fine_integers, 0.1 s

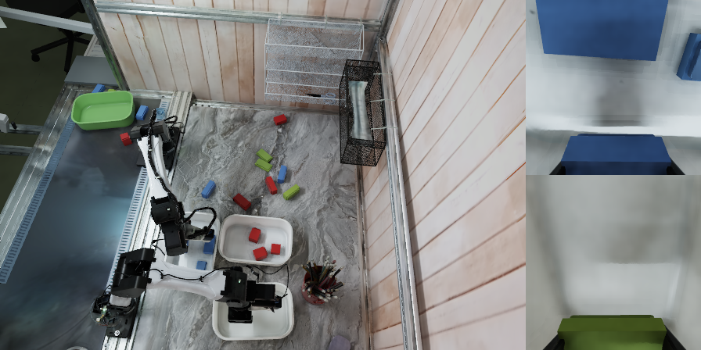R 378 -297 74, 5 -1 -100, 6 -100 1, 62. L 150 -100 53, 1 -1 -100, 7 -100 1, 63. Camera 451 -510 1233, -4 51 -86, 100 8 0
37823,-29707,7389,31257,940,753,6248,15008,-9985,5295,31264,1083,91,6251

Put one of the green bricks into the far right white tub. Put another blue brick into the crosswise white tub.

39404,-29686,6049,31328,1643,753,4808,14907,-10287,4815,31417,239,0,4844
